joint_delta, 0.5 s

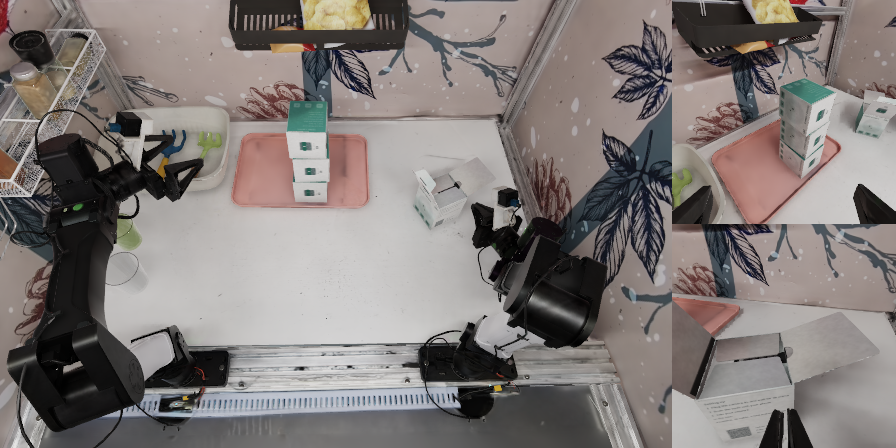R joints -33 82 13 52 -48 -10, 327 -364 118, 93 28 -23, 28 -96 -4, 2. L joints 19 63 53 -10 62 16, 331 262 319, 71 -68 -19, -68 -73 2, 88. Camera -172 -15 867, 53 -2 -85, -2 -100 1

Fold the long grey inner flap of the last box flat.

R442653563605478484501 L500500500500500500501
